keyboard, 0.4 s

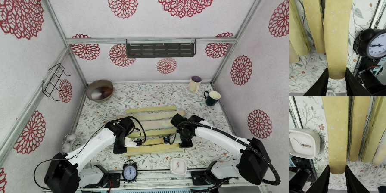R 220 803 292, 0 100 -2, -8 2 100, 35. L -131 803 263, 0 100 -2, 7 -2 -100, 35. Camera 892, 0 77 63, 100 0 0

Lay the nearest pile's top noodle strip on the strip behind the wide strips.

R> a1 f1 w7 x10 L> a1 w7 x11
